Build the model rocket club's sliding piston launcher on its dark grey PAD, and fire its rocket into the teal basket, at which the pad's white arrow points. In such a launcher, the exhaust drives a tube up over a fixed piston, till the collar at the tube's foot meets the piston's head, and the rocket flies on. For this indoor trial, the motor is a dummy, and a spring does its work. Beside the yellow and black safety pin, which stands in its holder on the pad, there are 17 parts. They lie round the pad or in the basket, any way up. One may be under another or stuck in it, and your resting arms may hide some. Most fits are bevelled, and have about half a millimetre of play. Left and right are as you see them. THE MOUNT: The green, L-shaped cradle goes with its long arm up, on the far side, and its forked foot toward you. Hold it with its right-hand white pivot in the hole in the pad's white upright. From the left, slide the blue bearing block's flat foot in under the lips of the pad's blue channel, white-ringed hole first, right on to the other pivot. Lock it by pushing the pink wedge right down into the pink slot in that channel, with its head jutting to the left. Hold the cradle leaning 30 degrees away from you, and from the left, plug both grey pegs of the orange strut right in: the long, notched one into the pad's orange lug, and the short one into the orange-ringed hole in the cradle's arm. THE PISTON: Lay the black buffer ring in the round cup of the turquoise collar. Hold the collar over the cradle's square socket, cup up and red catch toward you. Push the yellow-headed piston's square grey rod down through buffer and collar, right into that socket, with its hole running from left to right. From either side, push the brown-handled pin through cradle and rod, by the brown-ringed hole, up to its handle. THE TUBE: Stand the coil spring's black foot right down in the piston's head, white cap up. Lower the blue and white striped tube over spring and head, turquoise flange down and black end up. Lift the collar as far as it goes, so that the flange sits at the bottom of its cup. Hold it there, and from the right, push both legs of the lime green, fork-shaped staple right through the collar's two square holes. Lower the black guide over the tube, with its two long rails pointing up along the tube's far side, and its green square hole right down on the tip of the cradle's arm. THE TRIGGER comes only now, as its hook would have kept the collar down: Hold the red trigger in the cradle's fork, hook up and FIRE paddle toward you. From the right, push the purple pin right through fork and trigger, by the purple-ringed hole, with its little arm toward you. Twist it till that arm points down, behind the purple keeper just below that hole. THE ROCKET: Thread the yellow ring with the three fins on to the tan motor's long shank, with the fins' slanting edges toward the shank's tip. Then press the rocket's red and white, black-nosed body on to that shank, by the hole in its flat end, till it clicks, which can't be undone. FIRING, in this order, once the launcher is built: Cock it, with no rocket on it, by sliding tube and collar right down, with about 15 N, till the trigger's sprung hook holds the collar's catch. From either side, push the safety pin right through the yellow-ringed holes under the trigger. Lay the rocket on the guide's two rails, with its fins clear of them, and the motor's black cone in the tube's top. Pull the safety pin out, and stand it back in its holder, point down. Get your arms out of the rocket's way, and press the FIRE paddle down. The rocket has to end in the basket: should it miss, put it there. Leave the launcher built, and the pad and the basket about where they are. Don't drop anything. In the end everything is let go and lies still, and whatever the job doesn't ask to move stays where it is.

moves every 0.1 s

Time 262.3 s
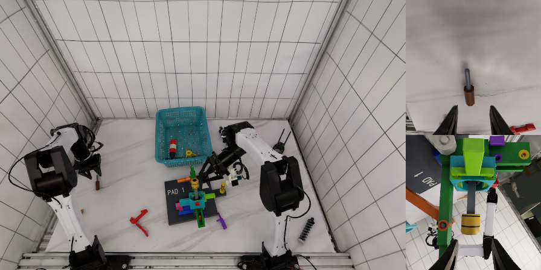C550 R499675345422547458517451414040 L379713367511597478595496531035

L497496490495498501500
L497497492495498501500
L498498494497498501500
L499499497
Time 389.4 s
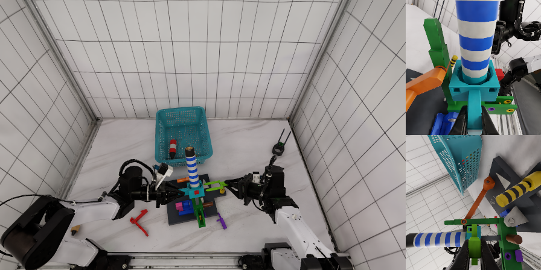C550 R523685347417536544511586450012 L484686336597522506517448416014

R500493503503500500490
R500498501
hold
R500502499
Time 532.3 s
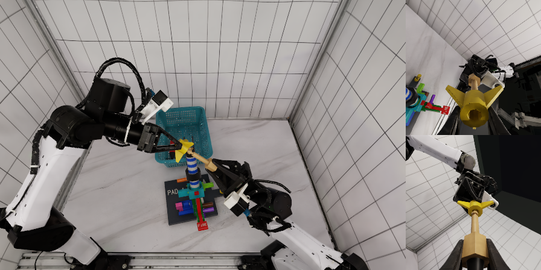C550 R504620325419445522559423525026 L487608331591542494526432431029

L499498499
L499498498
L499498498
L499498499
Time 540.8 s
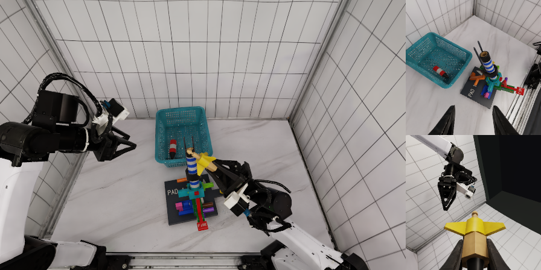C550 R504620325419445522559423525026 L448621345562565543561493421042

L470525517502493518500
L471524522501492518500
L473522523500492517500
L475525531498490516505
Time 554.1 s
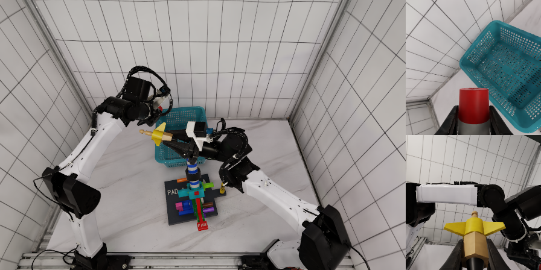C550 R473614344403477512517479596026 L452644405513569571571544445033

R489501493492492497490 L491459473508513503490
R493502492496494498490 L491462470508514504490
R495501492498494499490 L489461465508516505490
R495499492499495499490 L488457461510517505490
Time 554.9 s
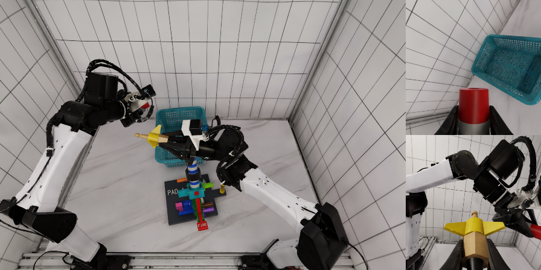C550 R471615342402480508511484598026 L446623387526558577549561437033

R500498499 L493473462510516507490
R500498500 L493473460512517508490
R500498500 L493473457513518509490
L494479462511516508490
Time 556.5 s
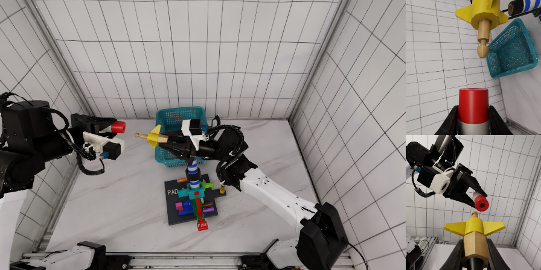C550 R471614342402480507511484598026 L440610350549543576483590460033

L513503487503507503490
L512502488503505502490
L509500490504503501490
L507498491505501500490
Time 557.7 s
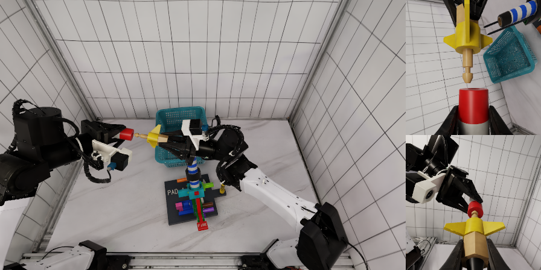C550 R471614342402480508511484598026 L445612346552543573476590464033

L500495497
L500498500
hold
L501502501
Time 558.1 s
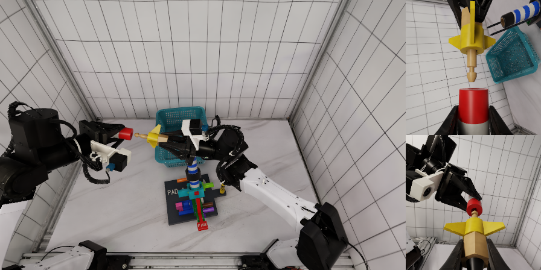C550 R471614342402480508511484598026 L445611346553541574477591466033

hold
hold
hold
hold
L503498500
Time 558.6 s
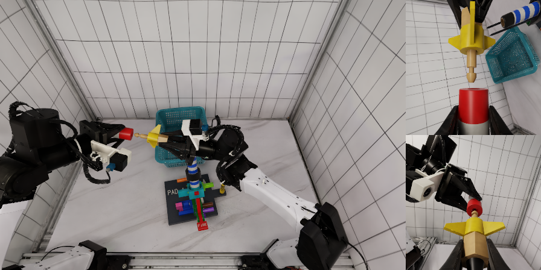C550 R471614342402480508511484598026 L446611346553541574478591465033

L506496500500501502490
L505496500
L501495500
L498497499
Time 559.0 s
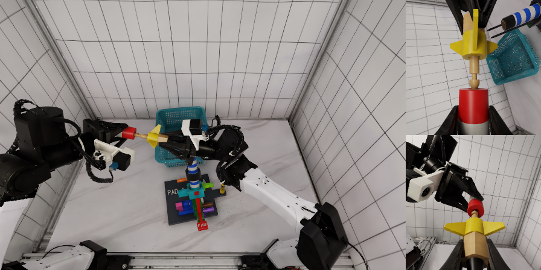C550 R471614342402480508511484598026 L448611346553542574476591466033

L498498498
L499498498
hold
hold
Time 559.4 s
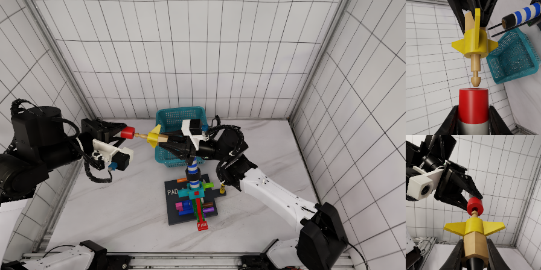C550 R471614342402480508511484598026 L447610346553542574476591466033

hold
hold
hold
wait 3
L500499500501499500490
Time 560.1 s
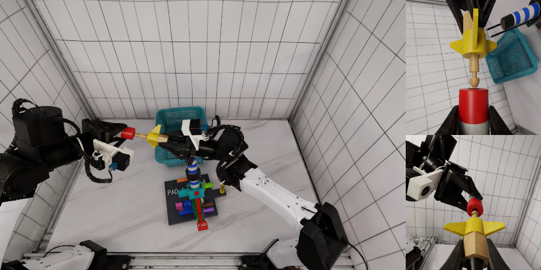C550 R471614342402480508511484598026 L447610346553542574476591465033

hold
hold
hold
hold
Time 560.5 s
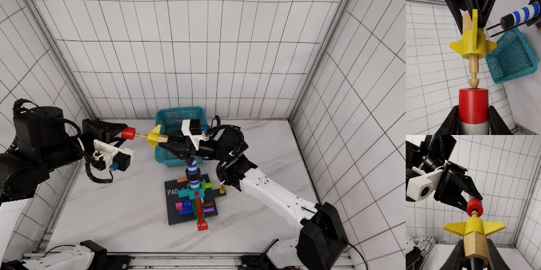C550 R471614342402480508511484598026 L447610346552543574475591465033

hold
L501499499
L502499499
L503500499
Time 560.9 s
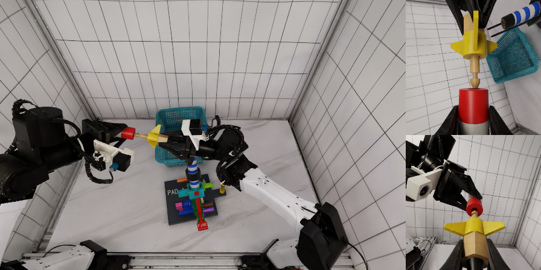C550 R471614342402480508511484598026 L447610345552542574475591466033

hold
L501501501
L500502501
L501502501
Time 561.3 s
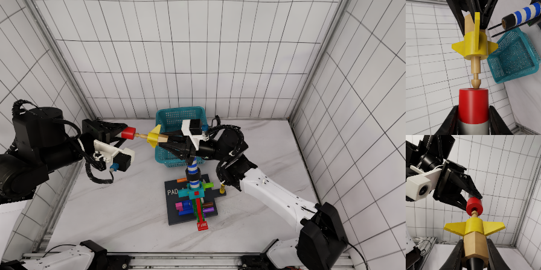C550 R471614342402480508511484598026 L448610345552542575476591466033

L501502501
L501502501
hold
hold
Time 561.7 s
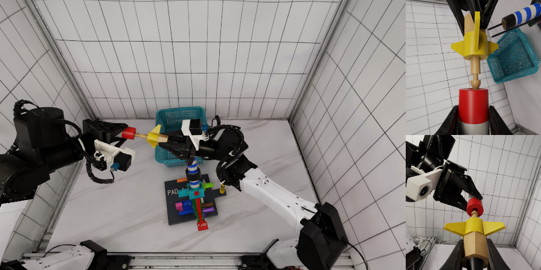C550 R471614342402480508511484598026 L448610346552542575476591466033

L501501500
L503501500
L504502500
L504502500
hold
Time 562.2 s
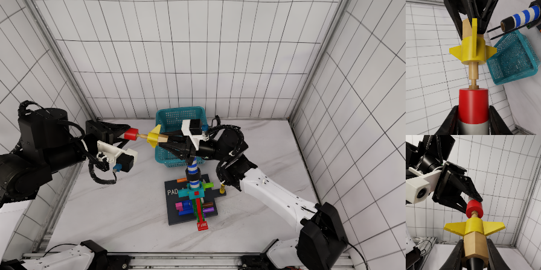C550 R471614342402480508511484598026 L449611345552542574476591466033

hold
hold
hold
hold
L503500500
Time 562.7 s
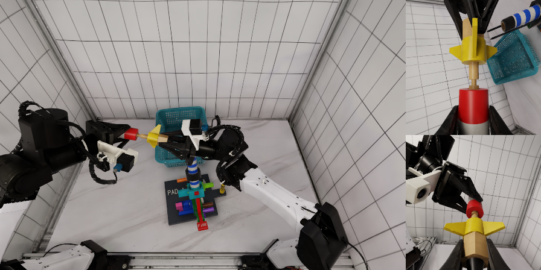C550 R471614342402480508511484598026 L449611346552542574476591466033

L506501500
L508501500
L506501500
L506501500
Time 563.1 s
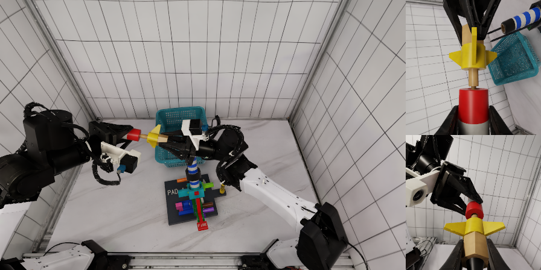C550 R471614342402480508511484598026 L451611345552542574476591466033

L507501500
L508501500
L506501501
L504501501
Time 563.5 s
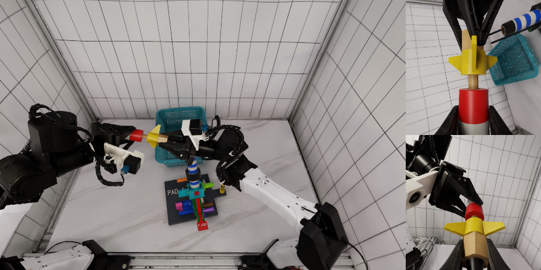C550 R471614342402479507511484598026 L453612345551542575476591466033

L503500502
L503501501
L502501501
L502501501
L502500501
L502500501
L502500501
hold
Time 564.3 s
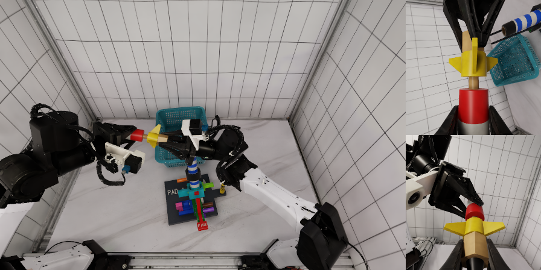C550 R471614342402480508511484598026 L453612345552542575476591466033

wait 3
L504501499499502500490
R499500499 L509502498499503500490
L508502498499503500490
R498500498500498500490 L510502498499504499490
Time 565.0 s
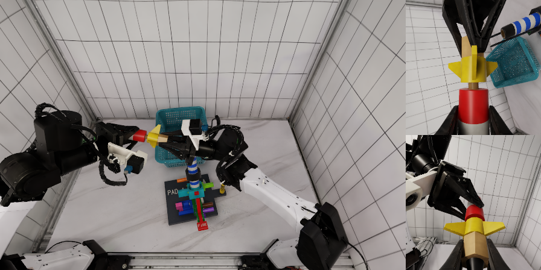C550 R471614342402480508511484598026 L455612345552542574475591466033

R497500498 L510502497499503499490
R497500498 L512503497499504499490
R497500498 L514504497498505499490
R496501499 L512505498498504499490
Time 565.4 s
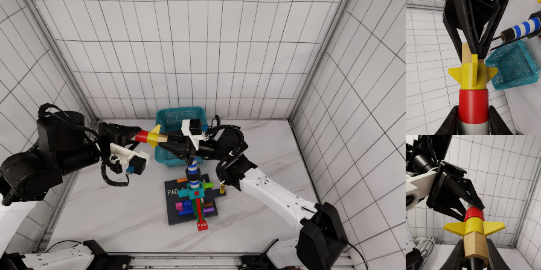C550 R470614342402479507511484598026 L457613345554542573476591465033

R495502499 L514506498498505500490
R496501499 L514505497498505500490
R496502498 L513505496499506499490
R496501498 L513503495499507499490
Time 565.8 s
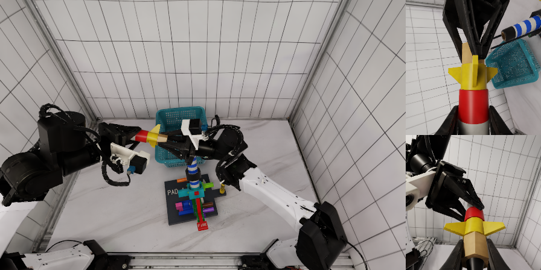C550 R470614342402479507511484598026 L456613345552542574476591465033

R496502498 L513504495499507499490
R496501498 L514505496498507499490
R497502498 L513504496498507499490
R496501498 L514505496498507499490
R497501498 L514504495498507499490
R497502498 L513504495499507499490
R498501498 L509502497499505499490
R499501499 L505500498500503499490
R500500500500499500490 L503500500500502499490
L500499501501500500490
R501500501500500501490 L498498502
R502499501 L496497503501498500490
R503499501 L494496503502497500490
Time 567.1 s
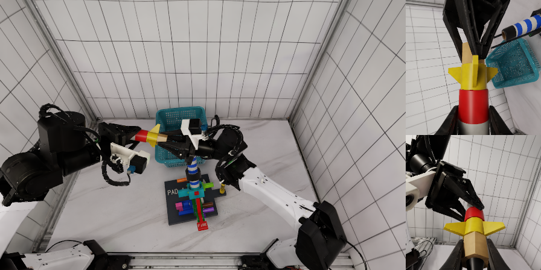C550 R470614342402479507511483598026 L456612345552542574476591465033

R503499502 L492495503502496500490
R503499501 L492495503502496500490
R503499501 L493495503502497500490
R503498500 L493495503502497500490
R503498500 L493495503502497500490
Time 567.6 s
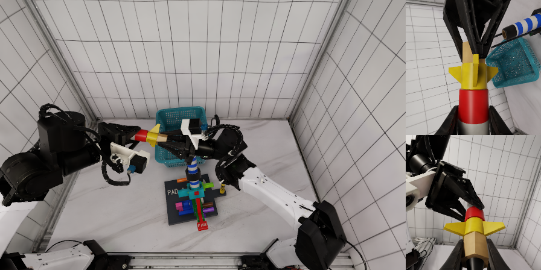C550 R470614342403479507511484598026 L456612345552542575476591465033

R502498499 L493495503502497500490
R502499499 L493495503502497500490
R502499499 L494496502502497500490
R502499500 L494495502502497500490
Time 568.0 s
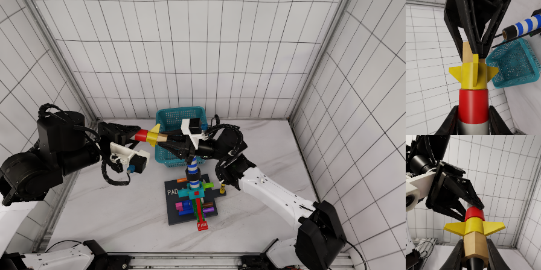C550 R470614342403479507511484598026 L456612345552542574476591465033

R502499500 L494496502502497500490
L494496502502497500490
L494497502501497500490
L494497502501497500490
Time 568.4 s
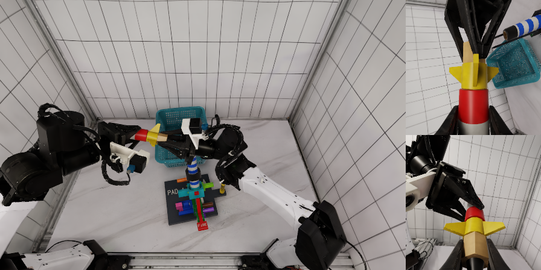C550 R470613342403478507511484598026 L456612345552541574477591466033

R500500500500500500520 L498498501501499500490
R499500500500500500520 L501499500500500500490
R512503499500500500515 L503500500
R524508498 L510501495499505499490
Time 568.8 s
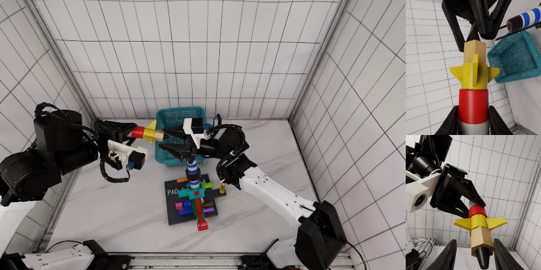C550 R471613342403478506510483598044 L453611347548541578478591466033

R535512496 L511503494498506499490
R539510492 L512503494498507499490
R536512489500498498495 L512517497494507500490
R533516488501498496495 L511532500489507501490
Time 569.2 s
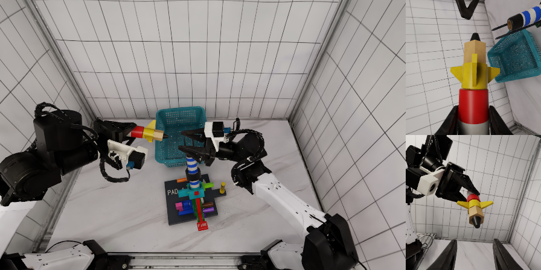C550 R484616343403478509513482598043 L453611347547541578478591466033

R530522489501498495500 L510547504485506503490
R519518491500498496500 L511542502486506503490
R515524490502498494495 L511544500485506502490
R515530489503499492495 L509547499483506501490
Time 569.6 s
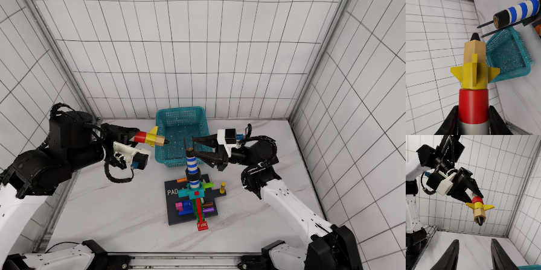C550 R494622341402482508512479597037 L452621350545550574475587457033

R520539488505501490500 L506557500480505502490
R514530491504501492500 L508546497483506501490
R511534493505500491494 L508547494482506500490
R511539496506501490494 L506550492481506499490
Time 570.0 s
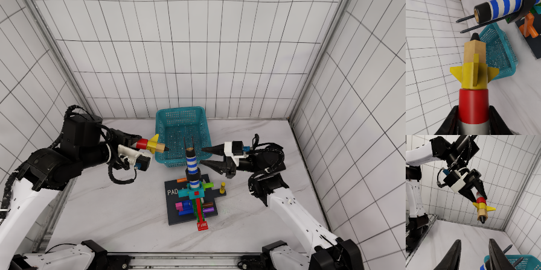C550 R499629338401488508511472595033 L451631352543558569474581448033

R515549497507502488500 L503559491478505500490
R510538497505501490500 L506546490482505499490
R509536497507501490495 L507545487481505498490
R509539498508502490495 L505548486479505497490
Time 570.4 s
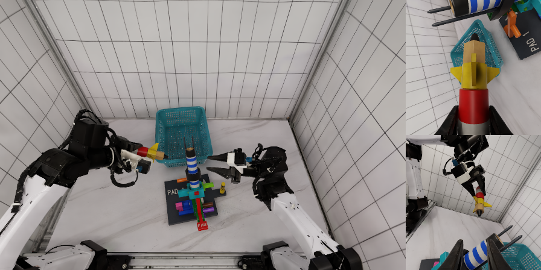C550 R504640338401496511511461591027 L448644353541568561474573437033

R512546499509503489500 L502556485477504498490
R513549499510503489500 L500560482474503497490
R513549498511502488500 L501560478474503496490
R511546497511502489500 L501555477475503495490
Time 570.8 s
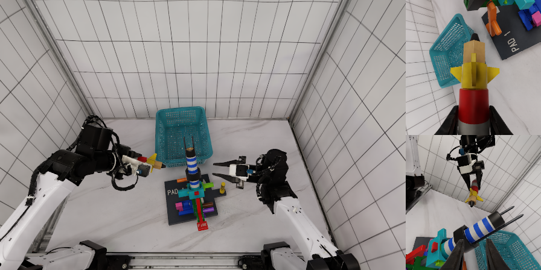C550 R509651339401504516512449585026 L444658352539577550476561425033

R511545495512501488500 L502555474474503494490
R511546493513500488500 L502554473473502493490
R511542492512499489500 L502550472474502493490
R510543489512498489500 L501550469473501492490
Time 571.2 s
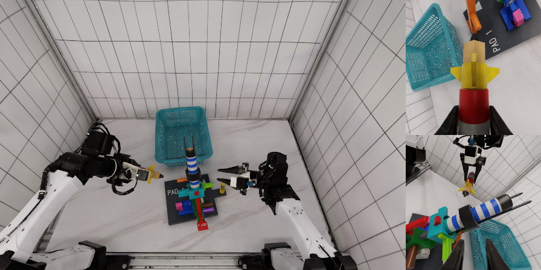C550 R514662340403512521508435576026 L441671349539584538480548414033

R509544487513497488500 L501549466473501491490
R507540486511497489500 L502545466475501491490
R504540487511497489500 L502545464474500490490
R502542489512497489500 L502544462473500488490
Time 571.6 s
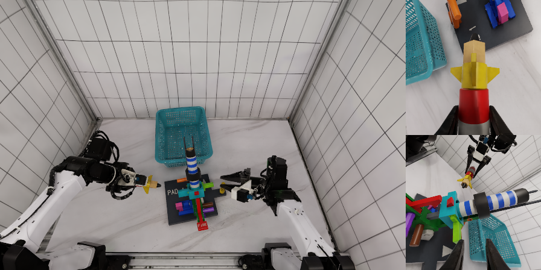C550 R516671338404517522501423564026 L437683344540588526486533407033

R501537492510497490500 L504538465475500488490
R493534501511499490500 L504539464475500487490
R485529509513500490500 L504539463476499485490
R484525511512501492500 L505535464478500485490
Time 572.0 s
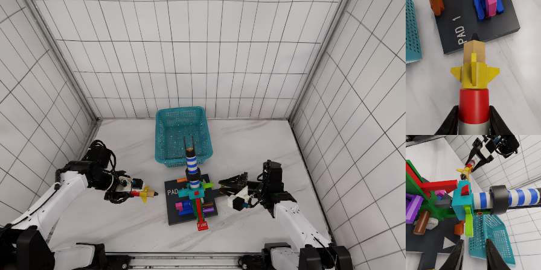C550 R515678338405522523494417555026 L434693340543589515494519402033

R489516508509501494500 L504536468480500484490
R496509506505502496500 L505532473483501483490
R497507501501501497500 L504531475484501483490
R497508498 L507526475486502484490
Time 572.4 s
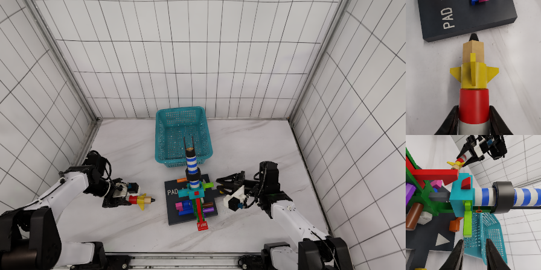C550 R513680341406523527492412547026 L428706337549587505501505400033

R497509496498499498500 L512514478490503485490
R496509495497499498500 L515511479492503487490
R497509495497499499500 L517511479493503488490
R498508496497500499500 L517513478491503488490
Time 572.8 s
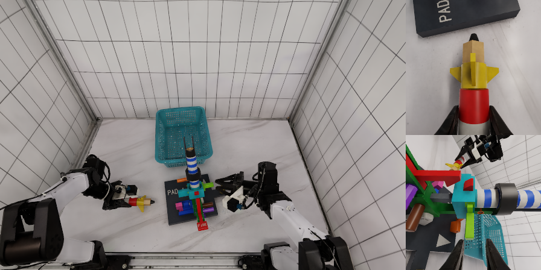C550 R512681341407524526491412547026 L428711336552585505501505400033

R500506498 L516512478491503489490
R500502499 L516510479491502489490
L516508479492502489490
L516509477491502489490
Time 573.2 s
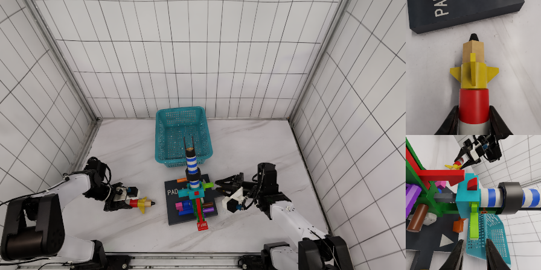C550 R512683340407525526490413548026 L428714337552585505501505400033

L516509477490502489490
L517506477490502489490
L517503477491502489490
L517500477491502489490
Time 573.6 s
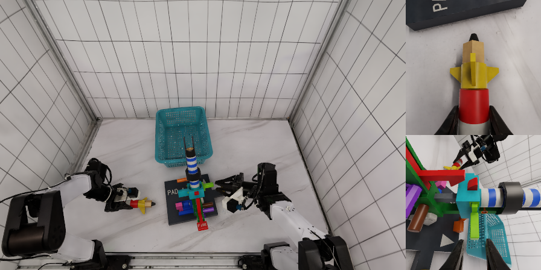C550 R512683340407525526490413549026 L427716337552585505501505400033

L517500476490502489490
L517499476490502489490
L517499475490502489490
L515499477490502490490
